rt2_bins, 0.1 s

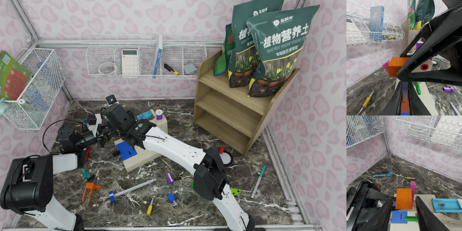R 394 170 250, 75 42 -51, 50 -87 1, 47. L 386 188 203, 50 -87 1, -87 -50 1, 10. Camera -122 -55 879, 64 0 -77, -1 -100 -1

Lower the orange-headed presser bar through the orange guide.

0 128 128 128 128 128 128 143 128 128 128 128 128 128 255
